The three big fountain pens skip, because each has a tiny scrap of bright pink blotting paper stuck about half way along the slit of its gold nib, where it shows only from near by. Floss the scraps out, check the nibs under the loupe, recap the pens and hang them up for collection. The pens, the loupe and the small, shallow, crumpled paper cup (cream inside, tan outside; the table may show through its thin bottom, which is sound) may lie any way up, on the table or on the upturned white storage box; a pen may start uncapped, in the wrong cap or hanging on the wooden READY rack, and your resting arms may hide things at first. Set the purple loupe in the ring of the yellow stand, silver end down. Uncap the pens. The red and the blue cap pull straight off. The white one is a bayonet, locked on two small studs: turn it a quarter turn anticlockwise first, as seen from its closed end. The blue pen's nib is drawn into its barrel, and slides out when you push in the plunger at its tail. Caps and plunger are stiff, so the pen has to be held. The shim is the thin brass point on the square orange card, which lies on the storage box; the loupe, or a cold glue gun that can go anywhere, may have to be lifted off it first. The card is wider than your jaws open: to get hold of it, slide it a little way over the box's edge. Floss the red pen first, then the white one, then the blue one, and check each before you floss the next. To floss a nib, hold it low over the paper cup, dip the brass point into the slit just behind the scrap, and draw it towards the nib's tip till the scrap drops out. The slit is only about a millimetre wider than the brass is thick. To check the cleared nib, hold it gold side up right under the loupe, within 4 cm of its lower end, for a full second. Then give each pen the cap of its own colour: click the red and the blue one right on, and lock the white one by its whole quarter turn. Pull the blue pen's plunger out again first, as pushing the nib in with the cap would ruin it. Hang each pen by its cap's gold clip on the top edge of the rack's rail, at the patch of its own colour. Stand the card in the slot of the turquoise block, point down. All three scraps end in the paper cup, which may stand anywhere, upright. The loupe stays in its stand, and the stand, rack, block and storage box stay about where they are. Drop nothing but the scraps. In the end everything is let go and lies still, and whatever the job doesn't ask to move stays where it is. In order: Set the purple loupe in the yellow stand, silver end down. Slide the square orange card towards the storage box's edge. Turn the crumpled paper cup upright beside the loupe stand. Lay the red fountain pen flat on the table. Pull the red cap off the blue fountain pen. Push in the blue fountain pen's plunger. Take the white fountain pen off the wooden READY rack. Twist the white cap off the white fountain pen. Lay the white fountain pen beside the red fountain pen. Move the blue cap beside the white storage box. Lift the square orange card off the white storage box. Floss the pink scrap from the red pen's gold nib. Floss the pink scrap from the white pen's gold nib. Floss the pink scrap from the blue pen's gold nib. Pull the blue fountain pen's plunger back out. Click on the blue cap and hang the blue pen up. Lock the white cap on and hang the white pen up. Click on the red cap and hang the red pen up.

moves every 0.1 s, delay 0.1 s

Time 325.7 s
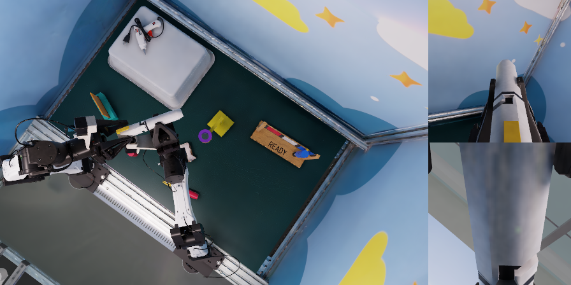C586 R465713283492409540535460415026 L447717275593503537536464414047

R501505502498499499490 L462513488500499505509
R503507502 L464526492500498510509
R515521499493497501490 L476554498498497520506
R527534496488496502490 L485574502497497527500
R542544489484494505490 L491590504496498533500
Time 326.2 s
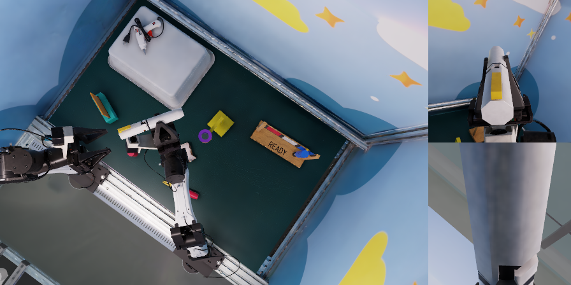C586 R466719285492411545535455418026 L433722269594507534534465413056

R552540478485493507490 L491594503496499535500
R553538471486491511490 L488593501495499535500
R551539471487490513490 L484590501494499533500
R548544475486490515490 L482589500493499533500
R546548479485489516490 L480588500493499533500
